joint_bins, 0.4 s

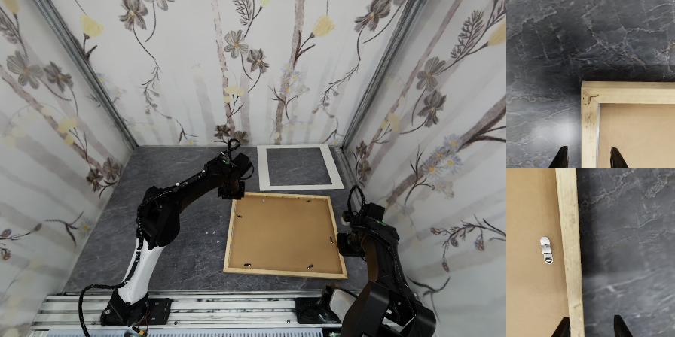R joints -29 67 39 -53 2 -26, 175 -404 59, 12 -9 -99, -7 -99 9, 29. L joints -38 134 117 -64 -3 -35, 399 15 52, 17 -3 -99, -5 -100 2, 30. Camera -60 -60 803, 64 -1 -77, -1 -100 1

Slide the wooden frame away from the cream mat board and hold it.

128 127 128 128 128 127 81 128 128 128 128 128 128 81
